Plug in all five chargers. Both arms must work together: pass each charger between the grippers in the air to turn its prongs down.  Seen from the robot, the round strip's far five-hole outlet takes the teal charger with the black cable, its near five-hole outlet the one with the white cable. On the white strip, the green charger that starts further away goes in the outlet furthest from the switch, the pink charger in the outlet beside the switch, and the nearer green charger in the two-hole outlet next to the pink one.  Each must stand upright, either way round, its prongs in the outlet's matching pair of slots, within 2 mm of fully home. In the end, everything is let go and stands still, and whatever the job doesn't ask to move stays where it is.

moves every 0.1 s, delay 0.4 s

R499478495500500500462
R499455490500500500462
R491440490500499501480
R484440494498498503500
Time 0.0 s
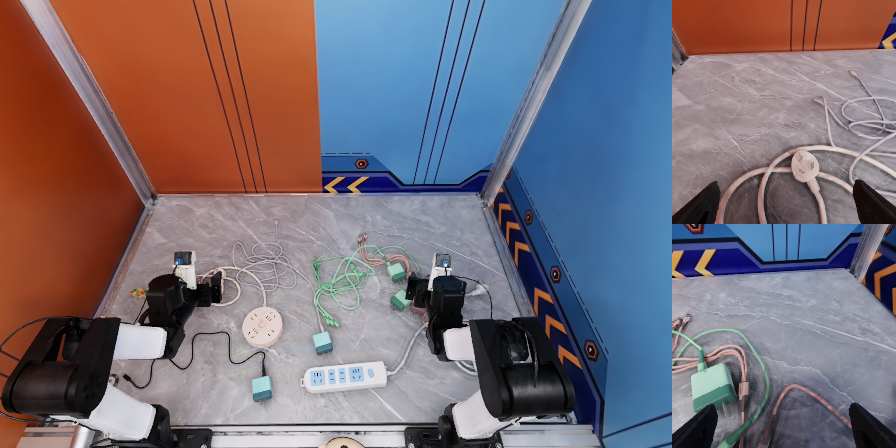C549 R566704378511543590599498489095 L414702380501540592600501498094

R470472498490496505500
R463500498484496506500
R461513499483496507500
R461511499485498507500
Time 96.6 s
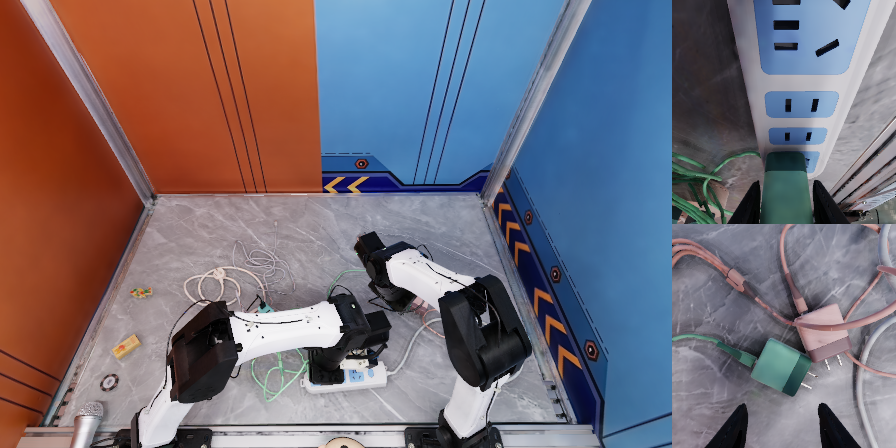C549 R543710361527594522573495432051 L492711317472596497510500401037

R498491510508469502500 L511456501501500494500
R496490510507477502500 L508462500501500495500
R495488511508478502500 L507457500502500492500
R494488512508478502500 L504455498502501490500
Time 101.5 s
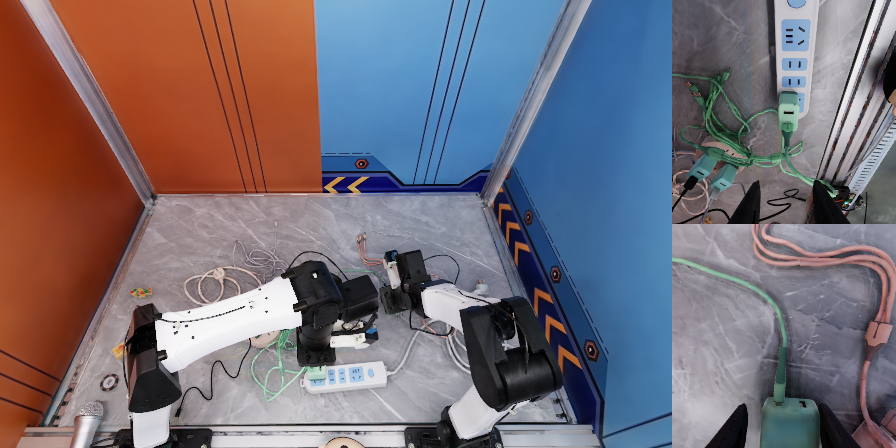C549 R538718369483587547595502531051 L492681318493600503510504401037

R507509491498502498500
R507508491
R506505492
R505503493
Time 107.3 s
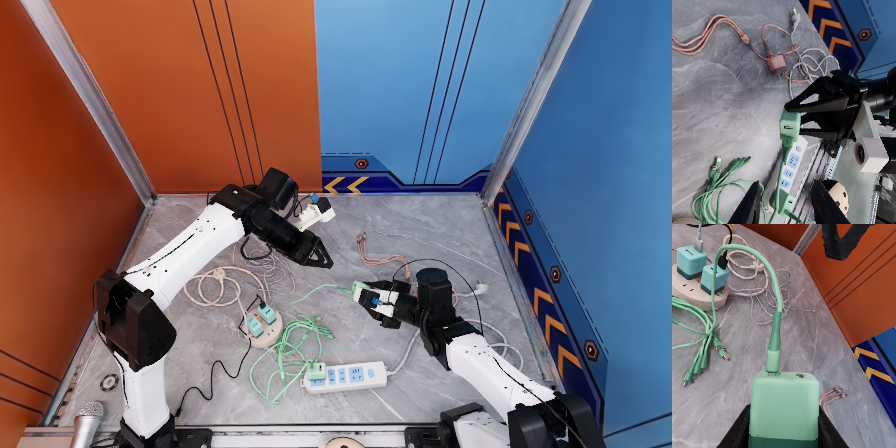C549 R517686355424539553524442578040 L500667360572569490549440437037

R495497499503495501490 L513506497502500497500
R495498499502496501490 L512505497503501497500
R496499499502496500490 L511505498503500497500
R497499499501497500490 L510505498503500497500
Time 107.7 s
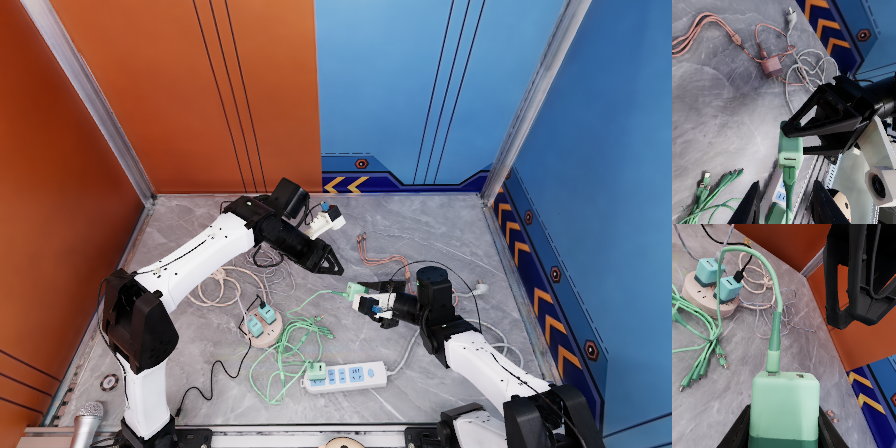C549 R515684354420535548517435574040 L505670359574567490547439436037

R498498500 L510505498503500498500
R498498500 L510503499504500498500
R499498501 L508500500504500498500
R499497501 L506500500503500498500
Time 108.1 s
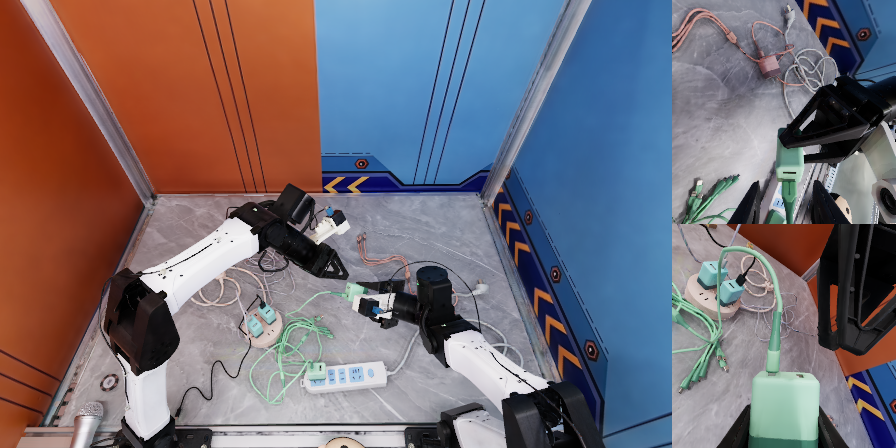C549 R514684354418534547515434574040 L507672358574567489547438437037

R499497501 L504500500503500498500
R499498501 L503501500503500498500
R500498502 L503501500503500499500
R500498502 L503499500503500499500
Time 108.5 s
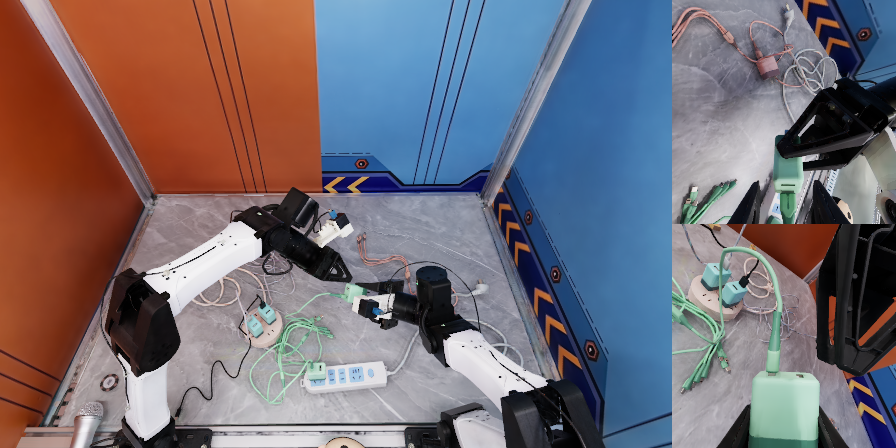C549 R514684354418534546514434574040 L509673358574566490546438436037

R500498502 L503496500503501498500
R500498501 L502496500
R500498502 L501497500
L500497500
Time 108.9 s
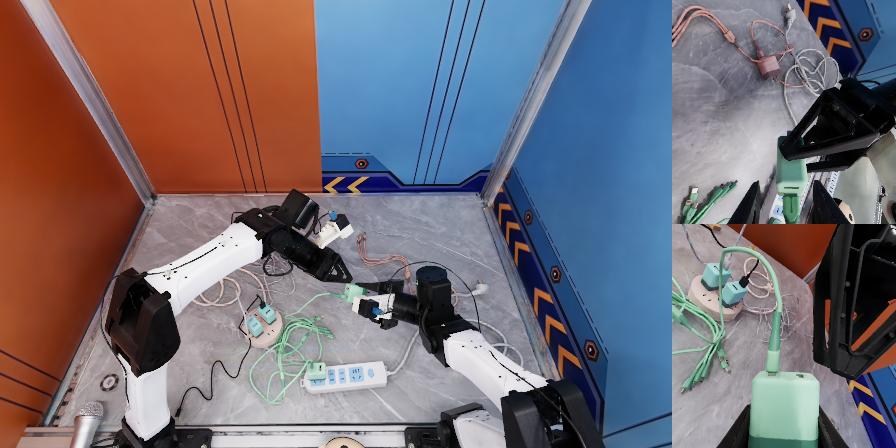C549 R514684354418534546514434574040 L509674358574566490546439436037

hold
hold
hold
hold
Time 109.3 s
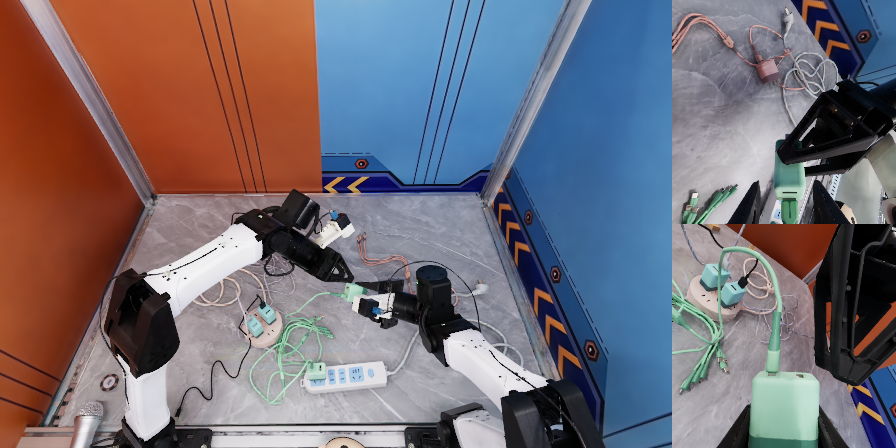C549 R514684354418533546514434574040 L510673358575565492545439435037

L504504495499500500500
L508507492498499500500
L510508490
L509508492
L506506497500497499500
L504506499501496499500
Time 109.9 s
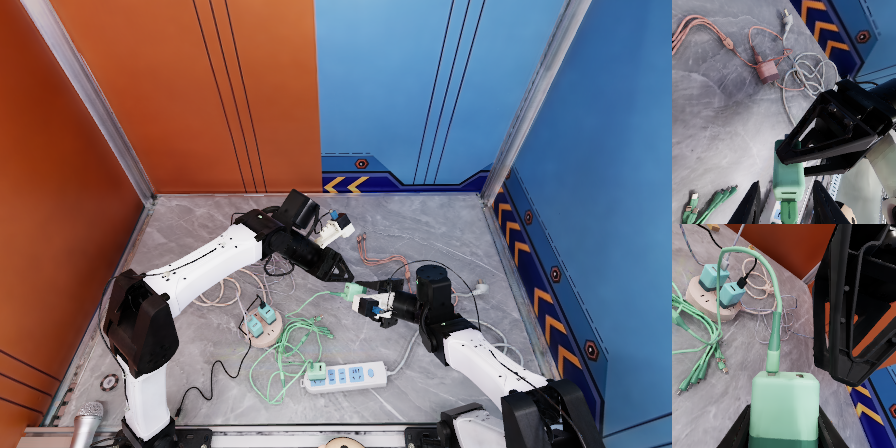C549 R514684354418533546514434574040 L510674357575565491545439435037

L504506500501496499500
L505505499501497499500
L505505500501497499500
L504504501501497499500
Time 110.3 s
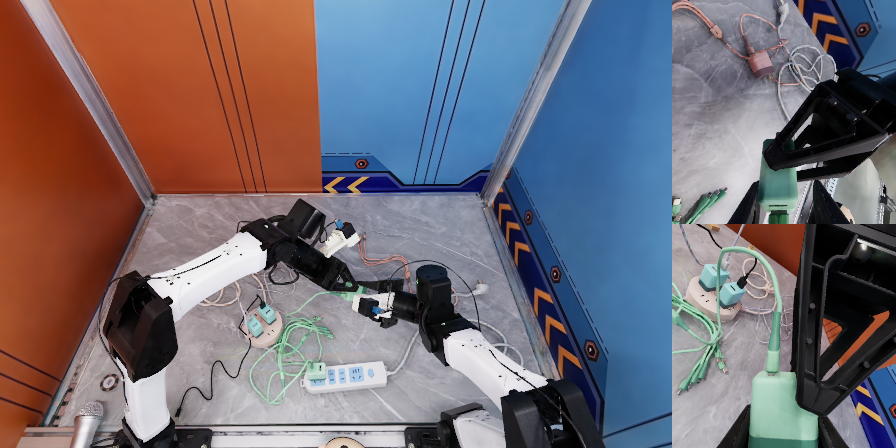C549 R514684354418533546514434574040 L512677354575565490545438436037

L503502502
L502500503
L501499503
L501499503
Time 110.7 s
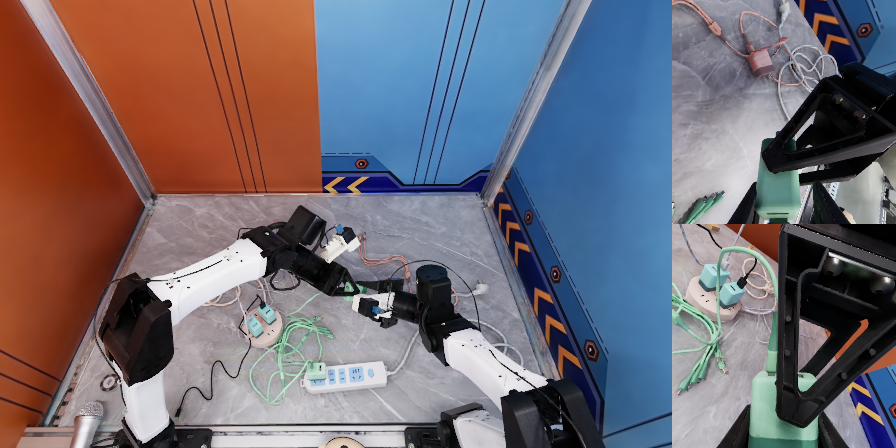C549 R514684354418533546514434574040 L513679352576565491545438436037

L501500502
hold
hold
hold
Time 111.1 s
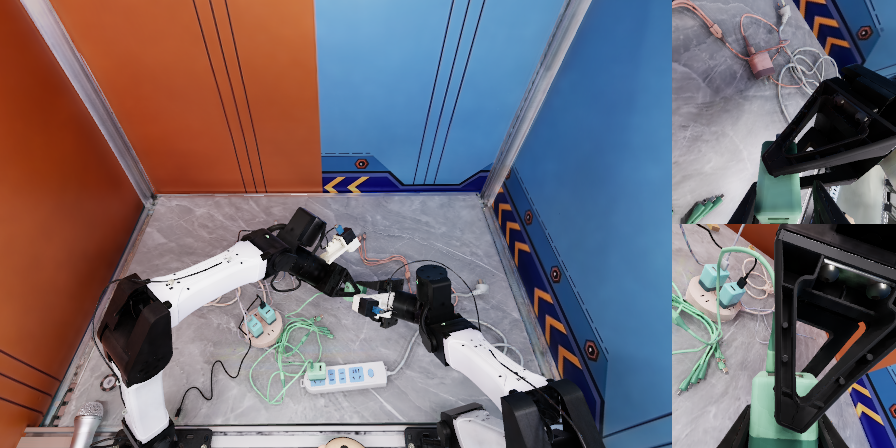C549 R514684354418533546514434574040 L513679353576564493545438436037

L500501500500500500476
L500500500500500500476
L501499498499501499486
L502498497499502499489
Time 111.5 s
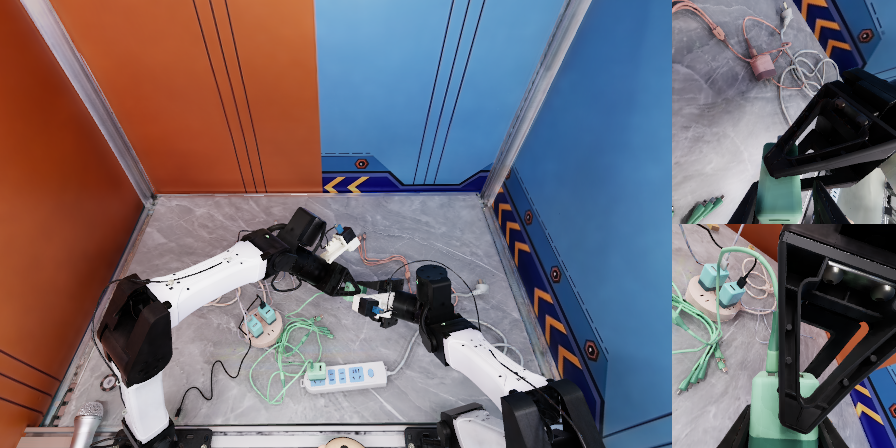C549 R514684354418534546514434574040 L514679353576564493546438436037

L502498497499502499489
L502498497499502499489
L502498497
L502498497
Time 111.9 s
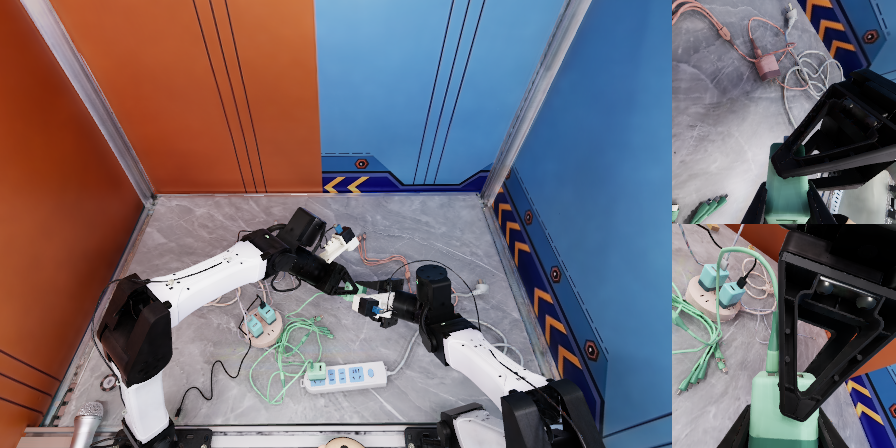C549 R514684354418533546514434574040 L513679354576565495548439436026

L502498497
L502498497
L501498498
L501498498
L501498498
L502498498
L502498498
L502498499
L502499499
R501502500 L502499499
R501502500 L502499499
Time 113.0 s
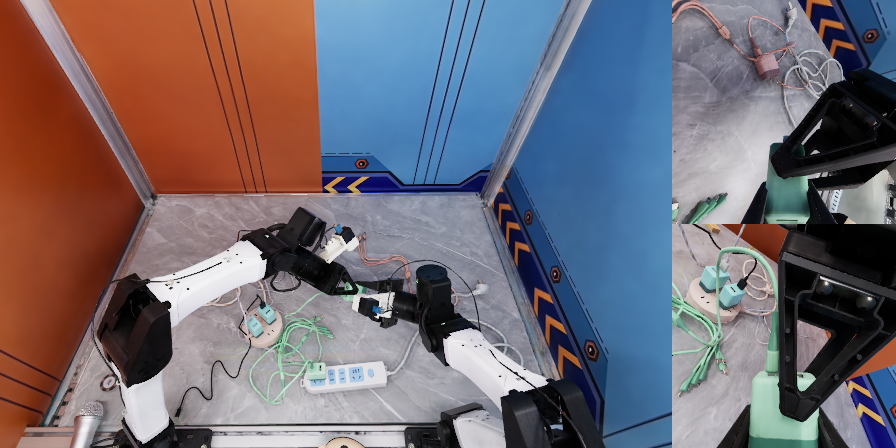C549 R514683354417533546515434574040 L513679354575565494548439436025

L502499499
L502499499
L502499499
L502499499
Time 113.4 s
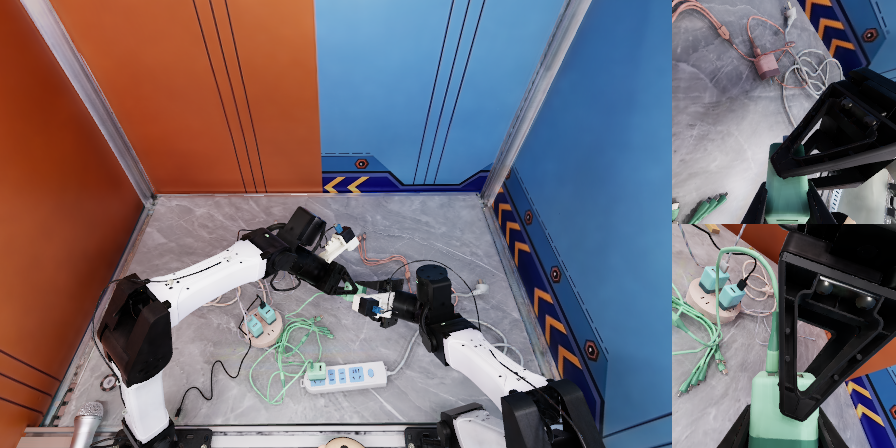C549 R514683354417533546515434574040 L513679354575565494547439436025

L502499499
R500501499500500500518 L502499499
R501501500500500500518 L502499499
R500501499500500500513
R499500498 L495506509503495503490
R498499498 L492509514503493505490
R499499498 L491509514503493505490
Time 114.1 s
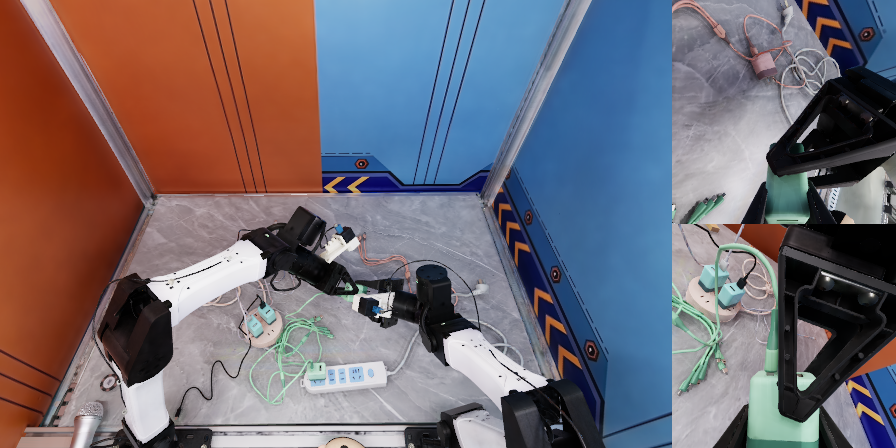C549 R514684355419534547515434574056 L515677351578562489542436436025

R511495491 L491510512503494505490
R523490484 L492509510502495505490
R523490482 L494508507502496504490
R520495480497500502500 L496507502500498503490
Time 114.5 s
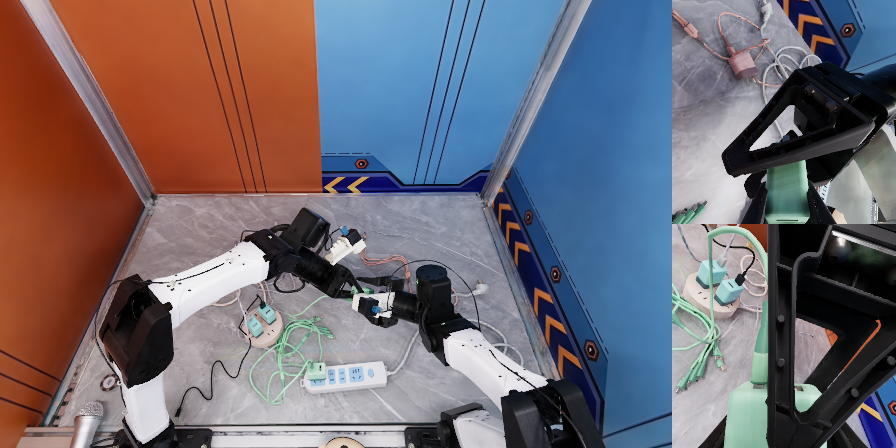C549 R514684355419534547515434573057 L516676350578561488540435435025

R518502481493502503500 L496507499499499503490
R518506487489509504500 L495509490495495508490
R515509491487513506500 L494511481491492513490
R512513496484518507500 L494512473488489518490
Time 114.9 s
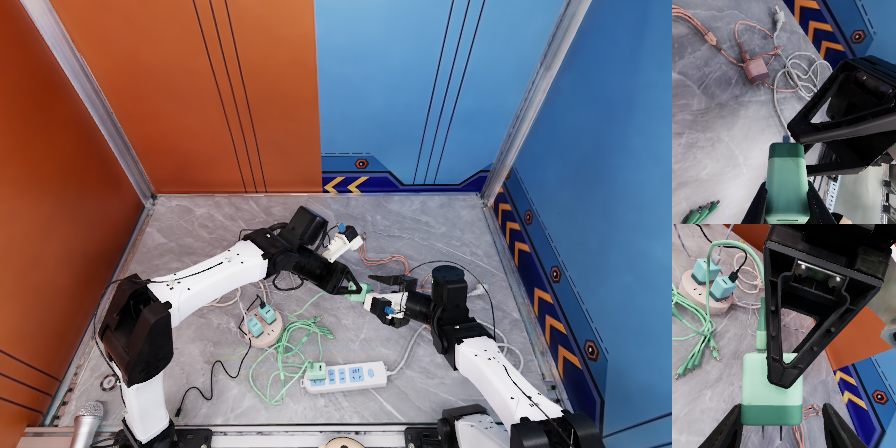C549 R521679353420532551517432571057 L515678353577563493544438435025

R514515501482522507500 L494511467487488519490
R515514505482525507500 L493507467487487520490
R515513506483525508500 L492503470488486519490
R516514506483526508500 L492500473488485519490
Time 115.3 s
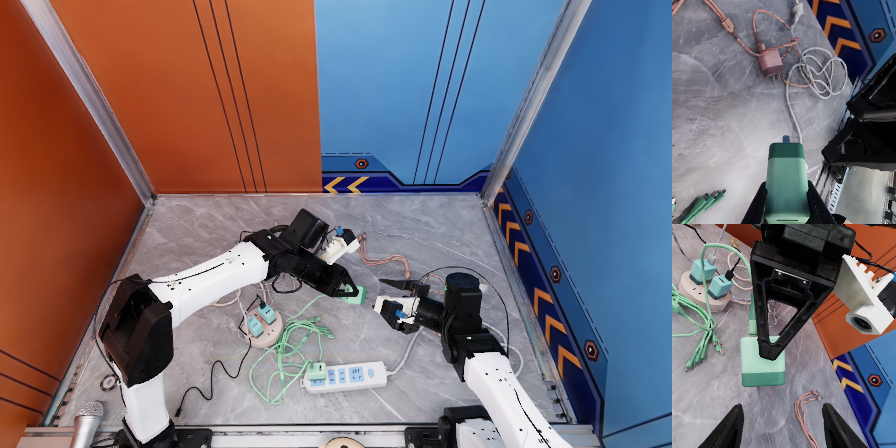C549 R527679350426533558530438573057 L513683349568573494558441444025

R517514506483527508500 L493501473488485520490
R517513506483527508500 L492504472487485520490
R519513507484528508500 L491510471486485522490
R520512507484529508500 L489517470485484524490
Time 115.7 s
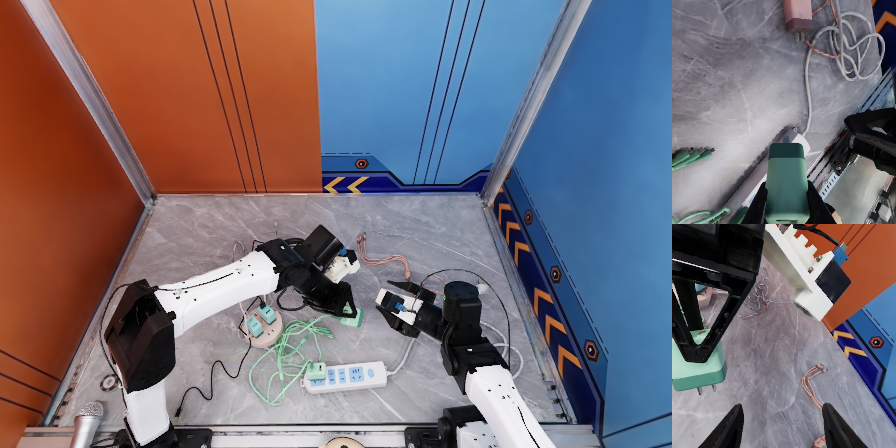C549 R530681351436537568547449572057 L511687341555583492573447457025

R520509507485529507500 L489519469484484525490
R520506508486529507500 L489518469484484525490
R520501509488529507500 L489516470484485524490
R519496511490529508500 L490517472485485525490
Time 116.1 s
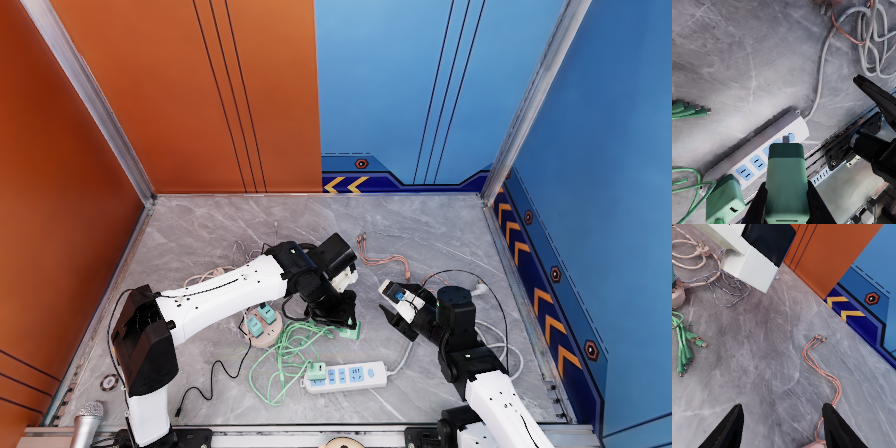C549 R534685352451545575566463566057 L510688334541590489586457473025

R519495511490529508500 L491518473484485525490
R519495510490529508500 L492519473484485526490
R519495510490529508500 L491519472484485526490
R518496509491528507500 L489512477487488521490
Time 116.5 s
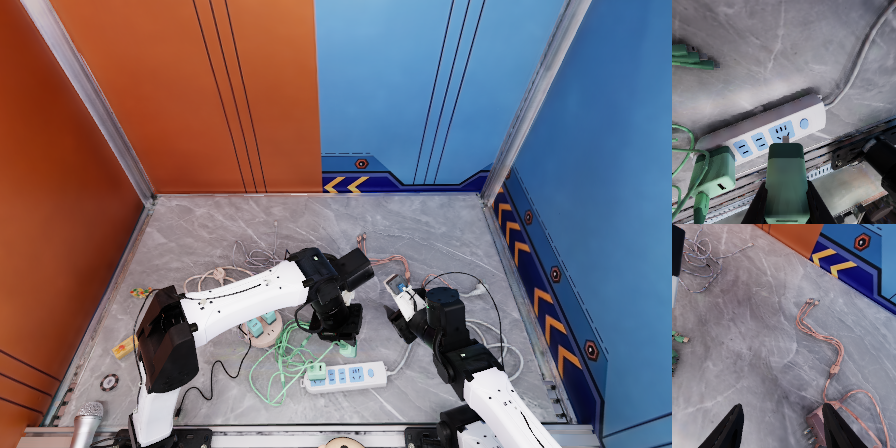C549 R538689353468556577581475552057 L510693327525595482596473490025

R518497508491528507500 L488506481490492515490
R517497507491528507500 L488500485493496510490
R517497507491528507500 L491498487494498507490
R517497507491528507500 L492498489495499506490
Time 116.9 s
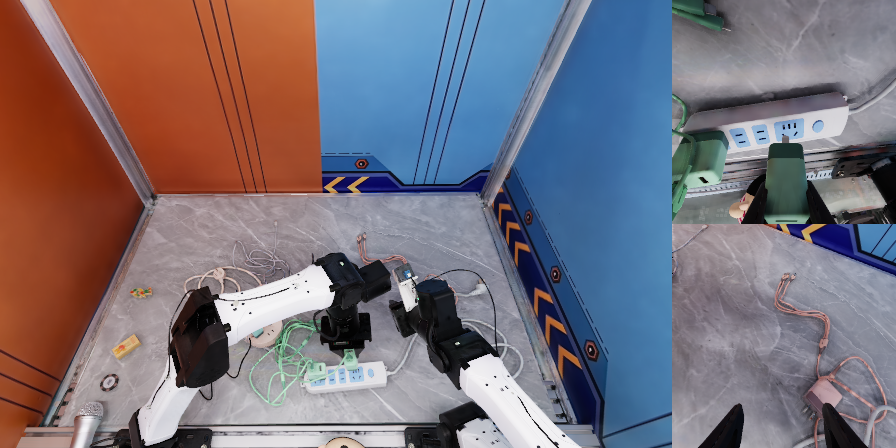C549 R543691355484564575593485533057 L511699322510596473599491505025

R517498506491528507500 L493498489495499506490
R517499505490528506500 L494499490495500505490
R518499504490528506500 L494502491496500504490
R518499504490528505500 L495502493497500503490
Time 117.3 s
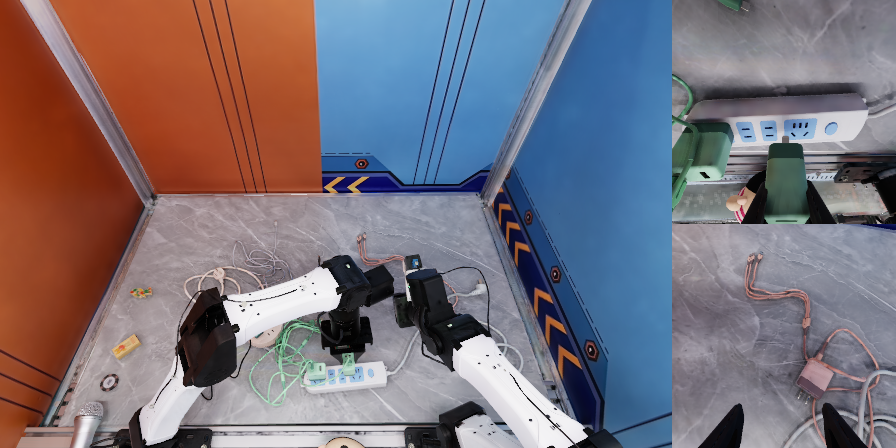C549 R547692356498573568599493510057 L510699321507596472599495509025

R520500503490529505500 L497501496
R519506502490527504500 L498501498
R519510501491526504500 L499502499
R515516499494519502500 L499502500
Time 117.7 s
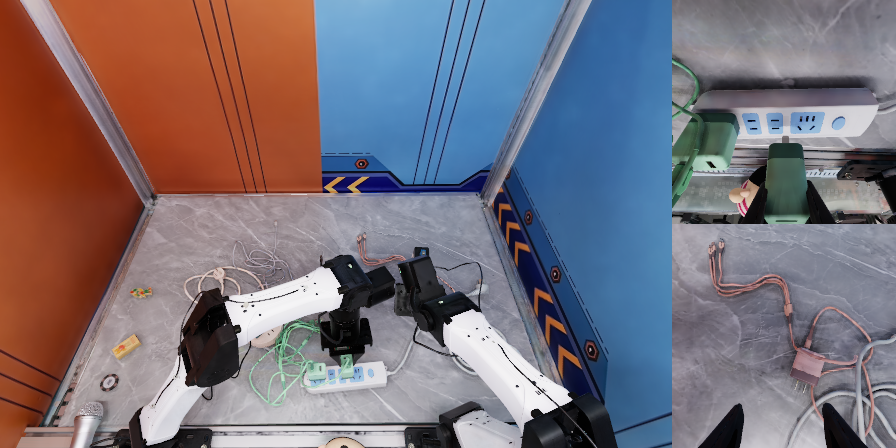C549 R550693358509581558599498487057 L508699319504595469600499509025

R511517499497513501500
R508515500500508500500
R507516501500506499500
R507517500500505498500
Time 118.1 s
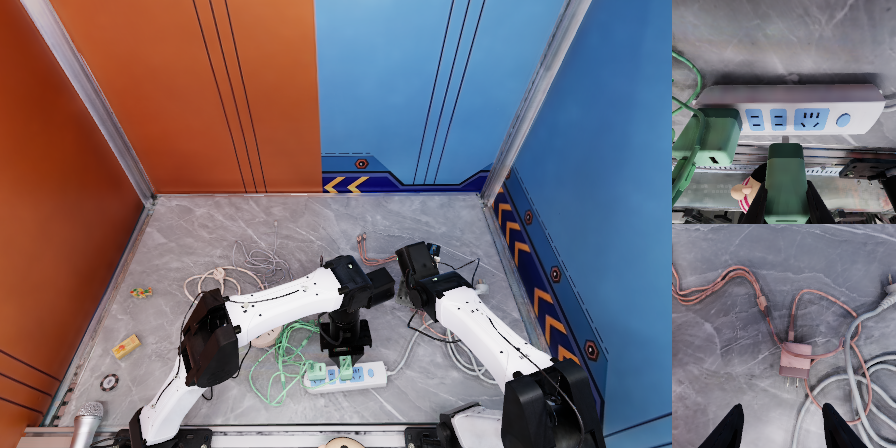C549 R554697359517588545594500465057 L508699319503595468600500510025

R506514501500504498500
R506512501501504498500
R506511502501504498500
R506513501501504498500
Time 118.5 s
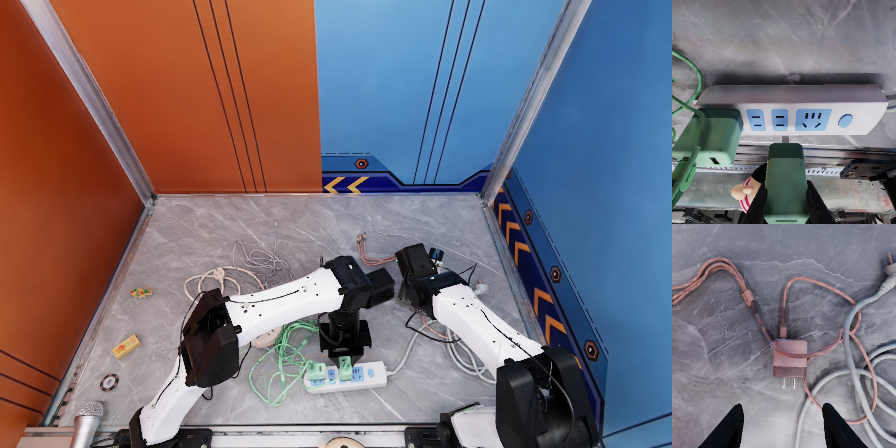C549 R554701358517589543592501461057 L508699319503595468600501510025

R507512500501504498500
R507508500501503498500
R506505501501503498500
R506503501501503498500
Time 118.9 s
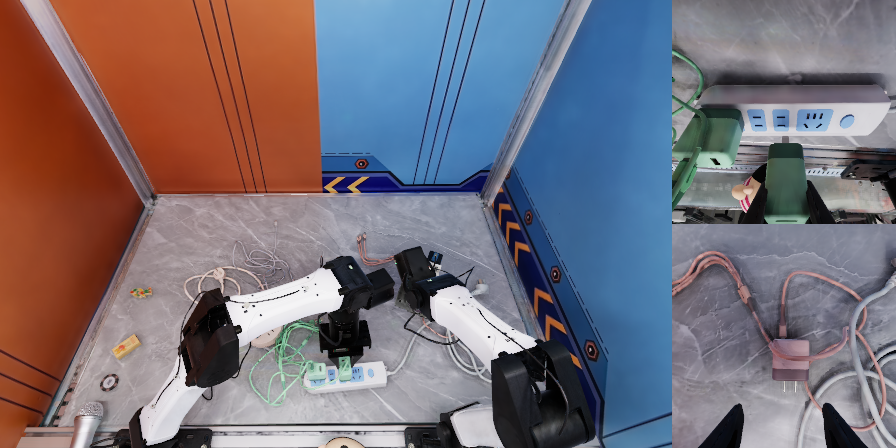C549 R554705359517589543592501460057 L508699319502595468600501510025

R506503500500503497500
R507504499500503497500
R506503499500503498500
R505502499
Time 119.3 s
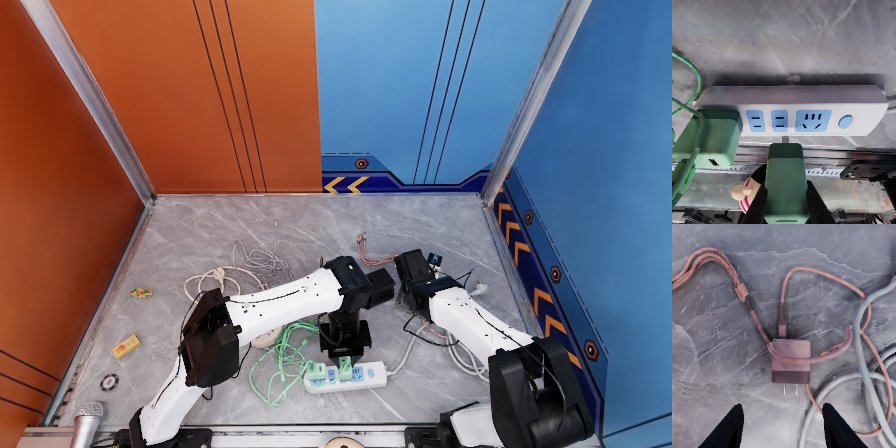C549 R554706359517588544592502460057 L508699319503595468600500510025

R503501500
hold
hold
hold
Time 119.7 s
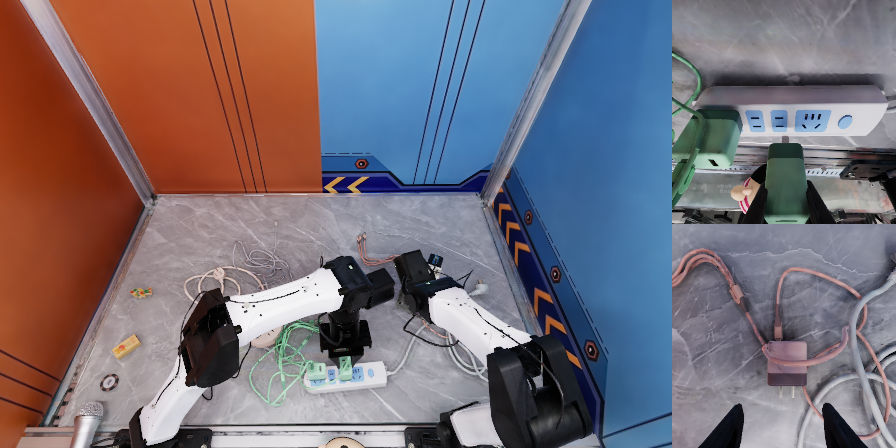C549 R555706359520588543591500458057 L508699319503595468600500510025

hold
R501510503 L499503500
R503519506 L497506501
R503518506 L497505501
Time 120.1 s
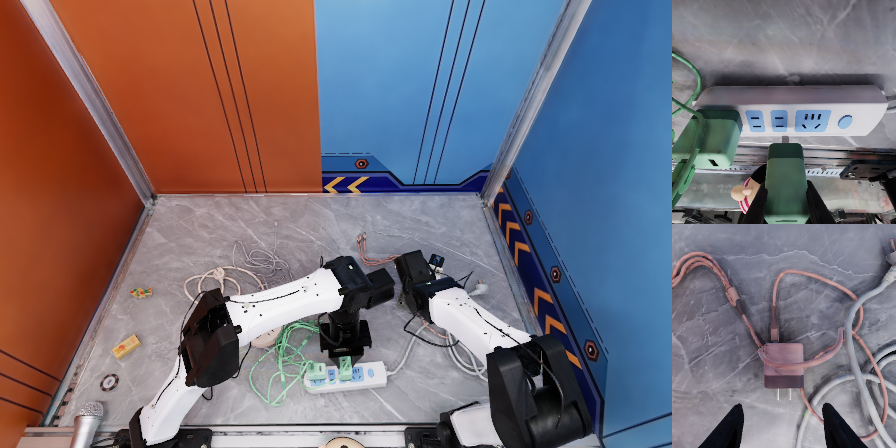C549 R556706359520588543590500457057 L508699319503595468600500510025

R501516508 L498505502500500499490
R499511511502497501500 L499503503
R498508510502497501500 L499502504
R499509508501497500500 L500498504
R498508507501497501500 L502495505501500497490
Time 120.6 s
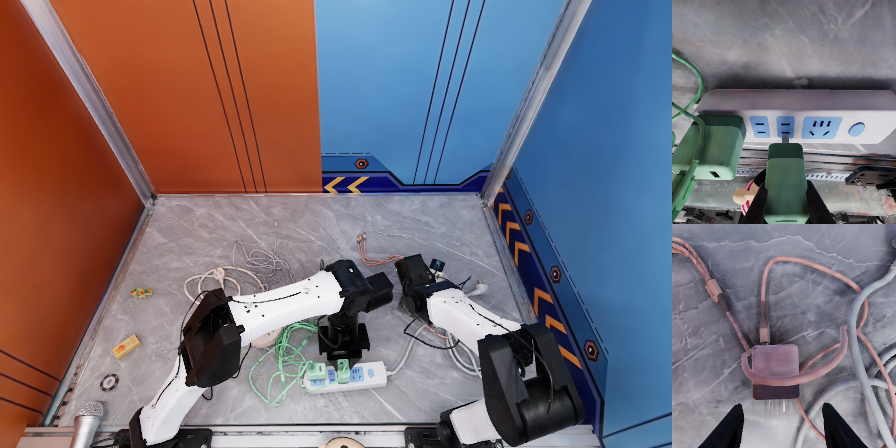C549 R558713360522588541589499455057 L507703318501594467600503510025

R498509507501497501500 L502495505501500497490
R498509506500497501500 L502495505501500497490
R497508506500497501500 L501495504
R497507506501497501500 L501495504
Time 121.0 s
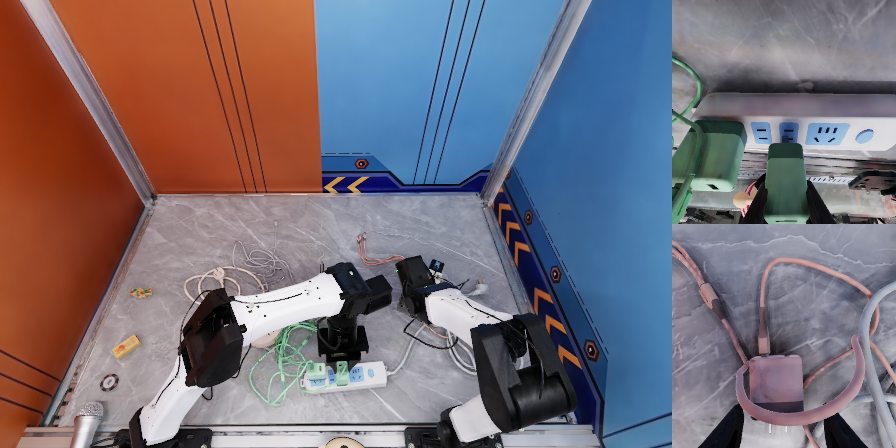C549 R558716361522588542589499455057 L506704318500594466600503509025

R498507506501497501500 L500496504
R498506504500497501500 L500496503
R497503504500497501500 L500496502
R496501503500496501500 L499497500
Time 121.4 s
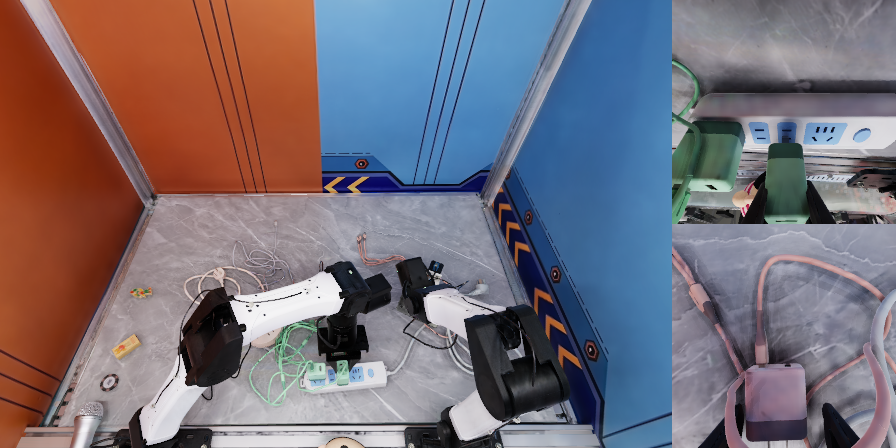C549 R559719363523588542589499455057 L506704318502594465600502509025

R496500502500496501500 L499498498
R496500501500497501500 L499499498
R496501500499497502500 L499499497
R496501500499497502500 L499499497
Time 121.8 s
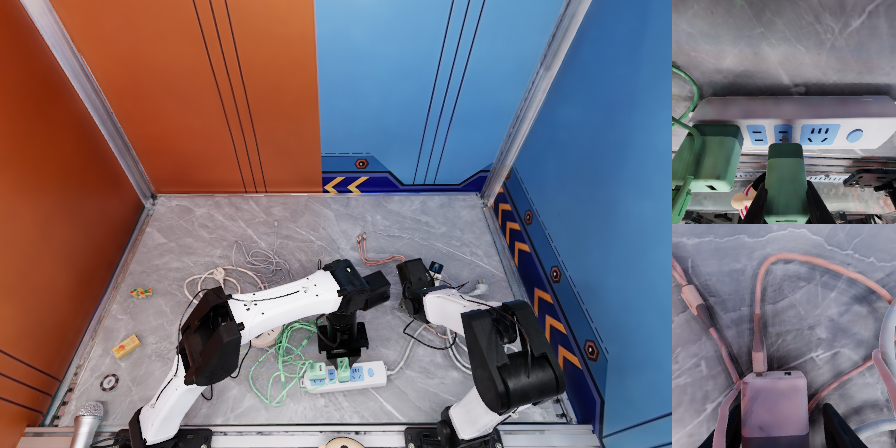C549 R559720363523587543589499455057 L507703319503594467600500510025

R497501500 L499499497
R497500500 L499499498
L498500499
L499499499
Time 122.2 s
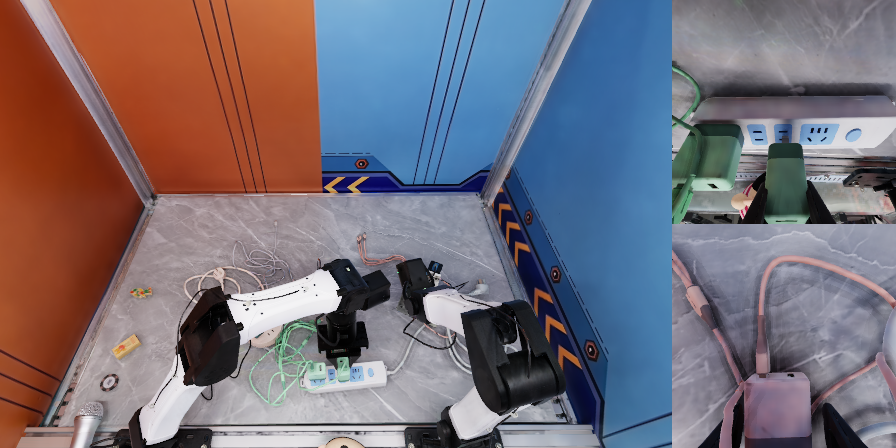C549 R559720364522588543590499457057 L507703319503594467600500510025

hold
hold
hold
hold
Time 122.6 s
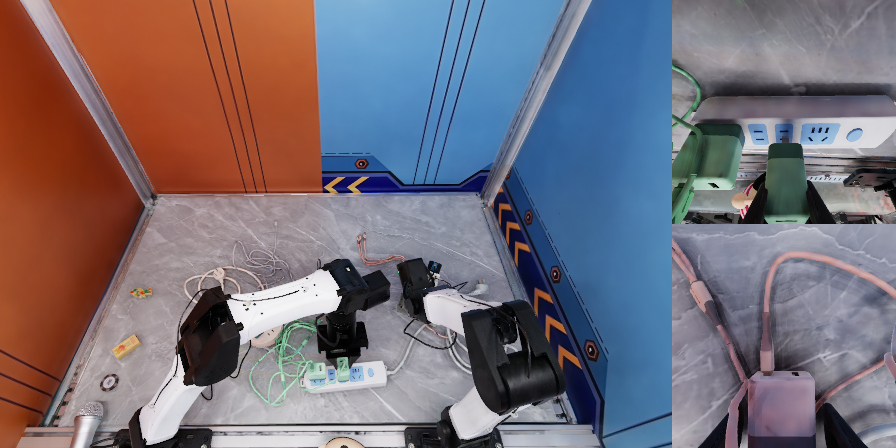C549 R558720363520588543591500458057 L506703319503594467600500510025

hold
L501500501
L502501503
L502501503
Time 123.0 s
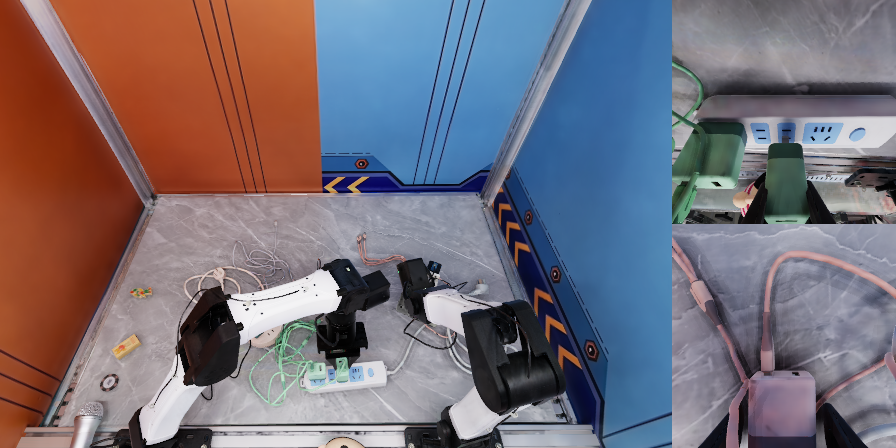C549 R558721363520588543591500458057 L506703319502594467600501510025

L502501502
L502501501
L501502501
L501502501
L501502501
L501502501
L501502501
L501502500
L500503500
L500503500
L500503500
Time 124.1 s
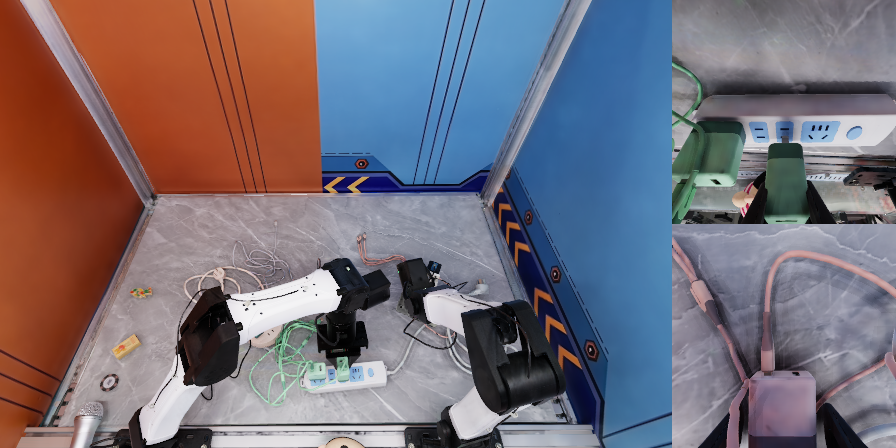C549 R558721363520588543591500458057 L507702319503594467600500510025

L500503500
L499505501
L498507502
L498506502
L498506501
L498506501
L498506501
L498506502
L498506501
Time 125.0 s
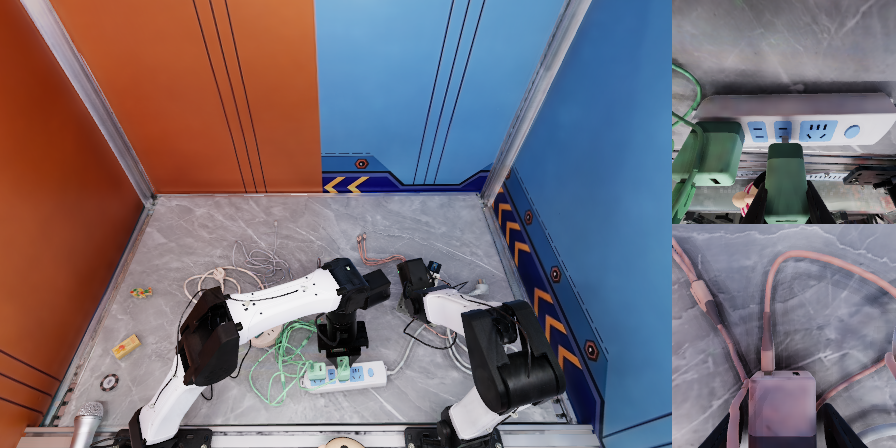C549 R558721363520588543591500458057 L507702320503594467600500509025

L498506501
L499504500
L500503500
hold
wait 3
